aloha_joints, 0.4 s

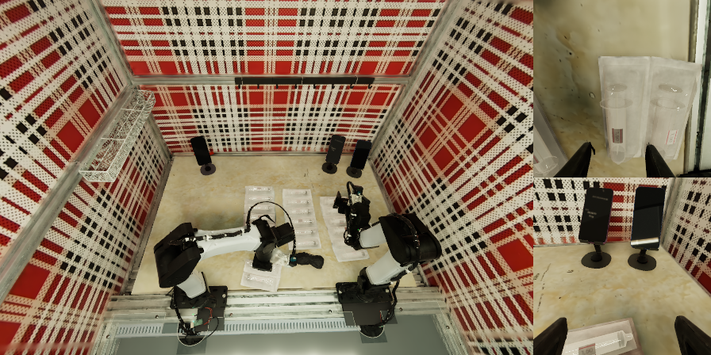R joints 5 92 14 65 18 0, 372 -323 104, 95 -22 -20, -21 -98 6, 94. L joints -66 89 58 -58 2 38, 101 65 63, -4 -2 -100, -97 25 3, 47. Camera -156 80 910, 62 -3 -78, -3 -100 2
[-1.155, 1.552, 1.007, -1.010, 0.029, 0.660, 0.50, 0.091, 1.600, 0.242, 1.143, 0.311, 0.000, 1.00]

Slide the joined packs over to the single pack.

[-1.185, 1.563, 0.923, -0.939, -0.019, 0.621, 0.50, 0.091, 1.600, 0.242, 1.143, 0.311, 0.000, 1.00]
